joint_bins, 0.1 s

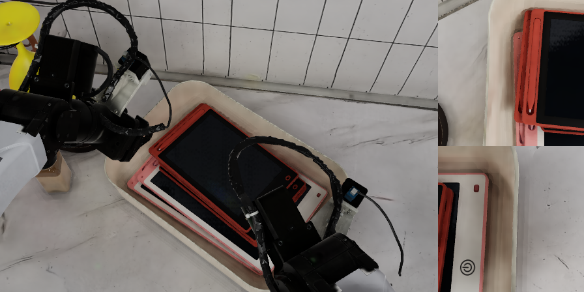R joints 37 117 89 -43 30 62, 413 -97 75, 51 -24 -82, -48 -87 -5, 2. L joints -6 125 111 -42 12 17, 546 210 132, 51 -27 -81, -47 -88 0, 61. Camera 160 24 766, 50 6 -86, 13 -99 1

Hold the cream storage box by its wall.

128 127 127 129 128 127 0 128 128 128 128 128 128 164
